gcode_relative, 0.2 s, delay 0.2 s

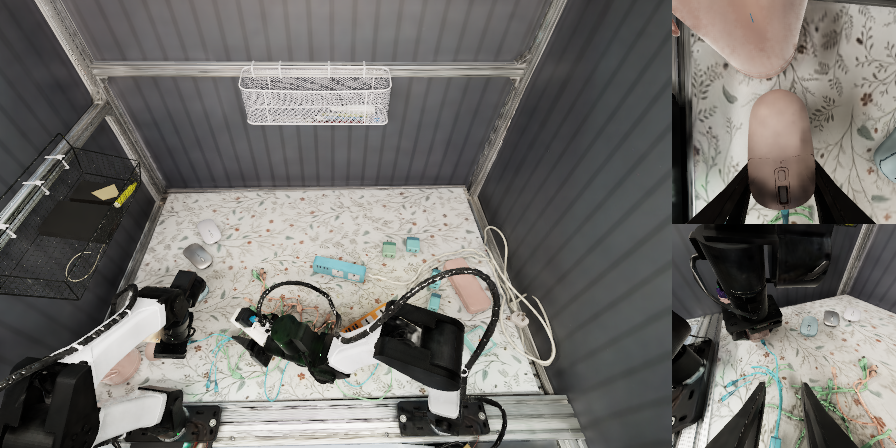R 169 155 124, 36 89 -29, 93 -38 0, 38. L 170 341 53, 1 36 -93, 100 5 3, 58. Camera -124 -63 885, 63 -1 -78, -2 -100 0

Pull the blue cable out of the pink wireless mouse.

T1 G91 G1 X7.2 Y18.7 Z15.9 A-0.1 B-0.2 C0.1 S37.5
T2 G91 G1 X8.0 Y-4.6 Z5.6 A-3.5 B0.5 C-3.7 S16.8
